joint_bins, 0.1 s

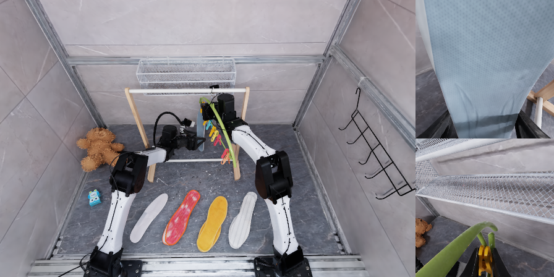R joints 23 129 114 0 -10 10, 611 -28 277, 82 52 -24, 47 -85 -22, 15. L joints -18 145 100 24 39 -4, 581 -1 90, 49 -83 -25, -79 -55 28, 66. Camera -130 -33 895, 66 -1 -75, -2 -100 0

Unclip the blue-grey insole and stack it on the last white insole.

128 128 128 128 128 128 19 128 128 128 128 128 128 174
